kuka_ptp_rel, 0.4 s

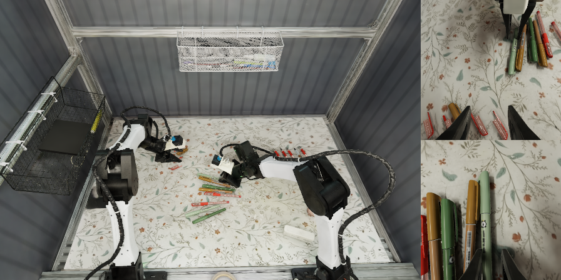R joints 30 120 73 -11 -24 -33, 380 5 14, 21 61 -77, 94 -33 0, 24. L joints 1 128 105 -63 49 98, 445 184 93, 5 -75 -66, -98 9 -17, 46. Camera -134 61 877, 64 -1 -77, -2 -100 -1

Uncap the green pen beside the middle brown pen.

R: PTP_REL {A1 -0.03, A2 -0.30, A3 0.58, A4 0.44, A5 -0.53, A6 0.07}
R: GRIP(23.5)
L: GRIP(46.2)
